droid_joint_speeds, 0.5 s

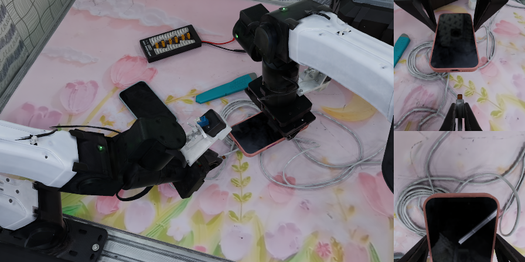R joints 43 118 100 -73 9 87, 301 -52 103, 7 -12 -99, -70 -72 4, 73. L joints -60 65 19 11 -13 -8, 190 47 97, 56 -59 -58, -71 -71 3, 9. Camera -126 -15 720, 50 15 -85, 26 -96 -1

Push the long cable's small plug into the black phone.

[-0.01, 0.00, 0.01, 0.00, -0.01, 0.00, 0.64, 0.00, 0.00, 0.01, 0.00, 0.00, 0.00, 1.00]
